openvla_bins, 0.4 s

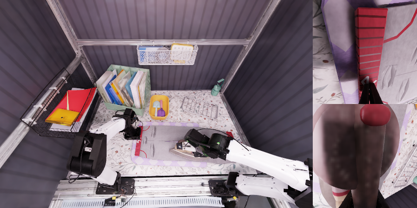R 222 233 665, 3 23 97, 0 -97 23, 25. L -120 229 774, 32 61 72, 95 -17 -28, 0. Camera 798, 0 -63 -78

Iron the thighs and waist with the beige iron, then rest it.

127 128 128 129 128 128 0 128 128 128 128 128 128 0
